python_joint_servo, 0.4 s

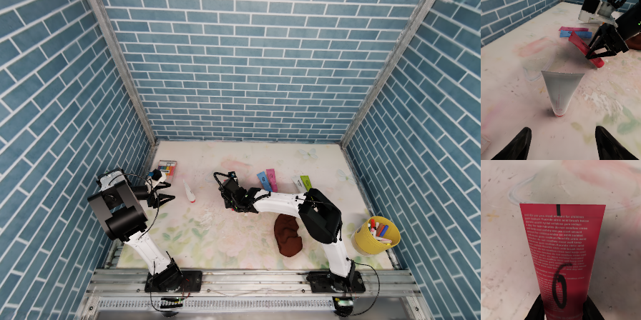R joints 56 122 86 -20 22 35, 337 97 58, 59 22 -77, 28 -96 -6, 32. L joints 37 108 74 -79 60 113, 309 356 143, 37 -81 -46, -90 -44 5, 63. Camera -143 85 893, 64 -2 -77, 0 -100 3
right.servo_j([0.979, 2.135, 1.493, -0.346, 0.387, 0.612])
right.gripper.move(0.032)
left.servo_j([0.648, 1.893, 1.296, -1.371, 1.041, 1.968])
left.gripper.move(0.063)

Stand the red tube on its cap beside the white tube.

right.servo_j([1.102, 2.198, 1.382, 0.359, 0.591, 0.367])
right.gripper.move(0.026)
